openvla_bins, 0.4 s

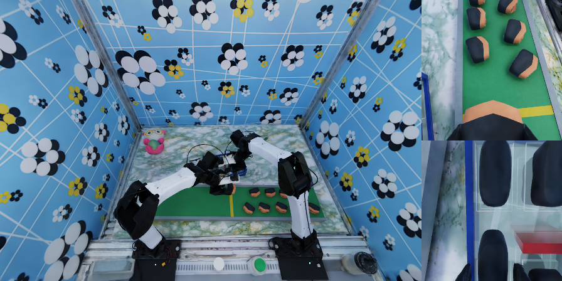R 114 154 944, -32 65 69, -19 -75 63, 38. L 84 224 805, 72 49 49, -10 77 -63, 52. Camera 893, -1 -63 -77

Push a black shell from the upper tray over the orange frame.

128 128 128 128 128 128 103 128 128 128 128 128 128 104
